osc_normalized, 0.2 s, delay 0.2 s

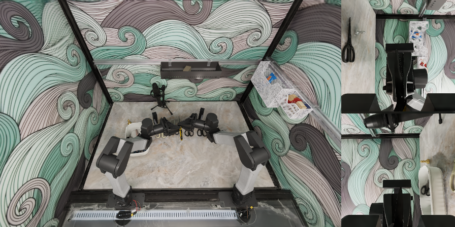R 361 5 197, 34 94 -2, -3 -1 -100, 12. L 330 9 196, 34 -94 -1, 1 -1 100, 18. Camera -124 62 878, 65 -1 -76, -1 -100 0

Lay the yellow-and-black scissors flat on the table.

[0.002, 0.000, -0.009, 0.000, 0.000, 0.000, 1.00, -0.002, 0.003, -0.001, 0.000, 0.000, 0.000, 0.01]
